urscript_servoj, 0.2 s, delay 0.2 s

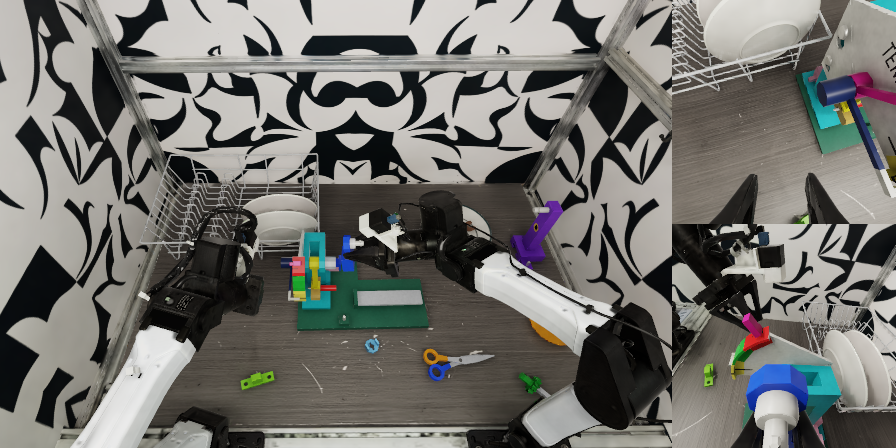R joints 32 90 67 -2 -51 -27, 301 33 276, 9 96 -26, 99 -5 15, 18. L joints -14 55 55 -48 -1 0, 262 233 212, 62 -17 -77, -26 -97 0, 33. Camera -125 73 887, 63 -2 -78, -1 -100 1
servoj([0.5574, 1.5643, 1.1778, -0.0312, -0.8834, -0.4782]) # right
rq_move(205) # right
servoj([-0.2530, 0.9662, 0.9671, -0.8427, -0.0184, 0.0003]) # left
rq_move(161) # left

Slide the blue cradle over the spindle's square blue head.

servoj([0.5298, 1.6735, 1.1214, 0.3362, -1.0149, -0.4821]) # right
rq_move(245) # right
